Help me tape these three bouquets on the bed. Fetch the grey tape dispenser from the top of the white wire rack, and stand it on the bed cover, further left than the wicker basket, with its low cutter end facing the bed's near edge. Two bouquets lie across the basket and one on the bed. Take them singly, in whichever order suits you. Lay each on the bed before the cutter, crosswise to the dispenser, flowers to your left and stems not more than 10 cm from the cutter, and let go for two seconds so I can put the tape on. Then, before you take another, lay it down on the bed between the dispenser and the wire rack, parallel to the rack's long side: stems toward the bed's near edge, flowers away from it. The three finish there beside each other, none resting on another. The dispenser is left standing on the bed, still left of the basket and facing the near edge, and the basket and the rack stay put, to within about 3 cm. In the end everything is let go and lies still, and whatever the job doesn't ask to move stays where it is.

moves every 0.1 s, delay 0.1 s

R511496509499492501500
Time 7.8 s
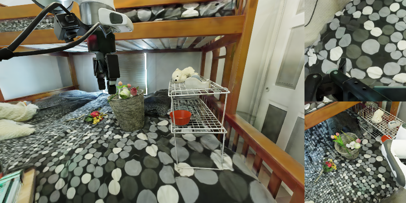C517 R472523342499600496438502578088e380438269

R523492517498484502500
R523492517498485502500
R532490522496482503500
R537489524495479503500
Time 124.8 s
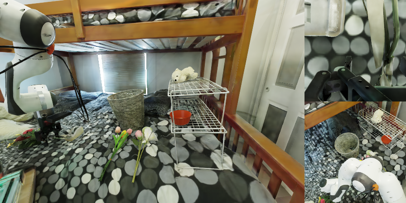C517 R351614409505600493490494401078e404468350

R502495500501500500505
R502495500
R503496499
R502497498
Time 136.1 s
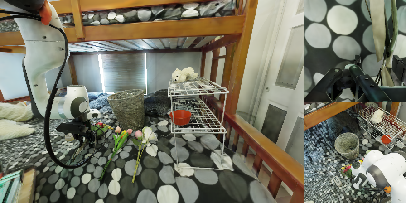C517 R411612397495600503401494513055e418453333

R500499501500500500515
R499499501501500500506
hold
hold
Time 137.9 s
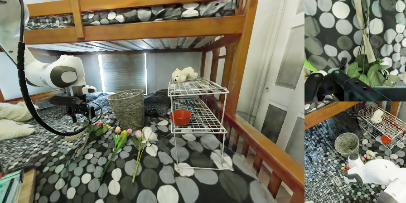C517 R411576399494600504401494516087e401437306

R502464495499497500500
R500485498499497501500
R498498499499497502500
R497502500499497503500
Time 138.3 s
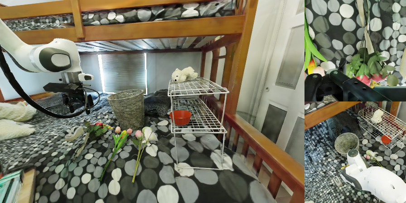C517 R412563397497600505401497515088e391435295

R497502501499497503500
R498501502499497502500
R499501503
R500501503
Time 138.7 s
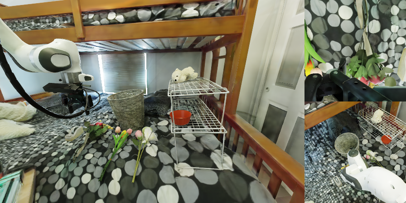C517 R411564396496600504401495513088e391435295

R500500504
R500500504
R500500503
R500500502
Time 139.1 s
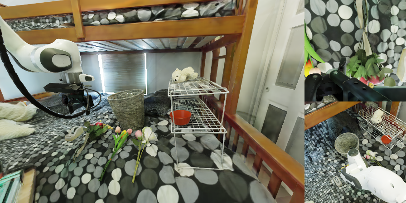C517 R411564397495600504401495512088e392435296

hold
hold
hold
hold
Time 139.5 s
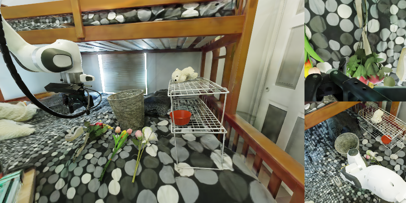C517 R411564397495600504401494512088e392435296

hold
hold
hold
hold
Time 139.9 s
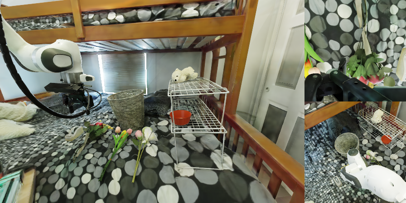C517 R411564397495600504401494512088e392435296

hold
hold
hold
hold
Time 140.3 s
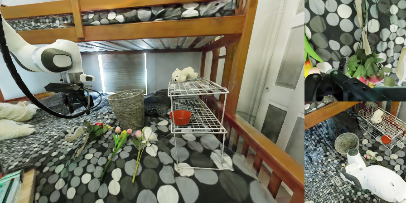C517 R411564397495600504401494512088e392435296

hold
hold
hold
hold
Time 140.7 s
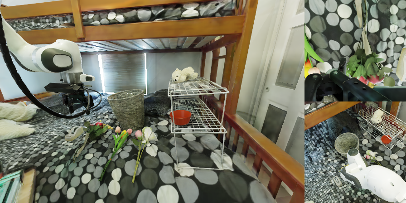C517 R411564397495600504401494512088e392435296

done
